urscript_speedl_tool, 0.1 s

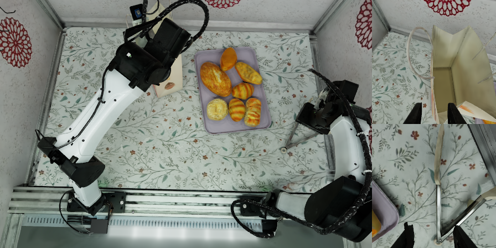R 430 757 249, 12 96 26, 87 3 -50, 44. L -103 552 396, -26 61 75, 94 0 33, 29. Camera 874, 1 96 29, 100 -1 0

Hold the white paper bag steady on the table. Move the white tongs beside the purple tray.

speedl(in_tool([-0.002, 0.007, -0.011, 0.00, -0.09, 0.04]), a=5) # right
rq_move(134) # right
speedl(in_tool([0.013, 0.004, 0.023, 0.00, 0.00, 0.00]), a=5) # left
rq_move(177) # left
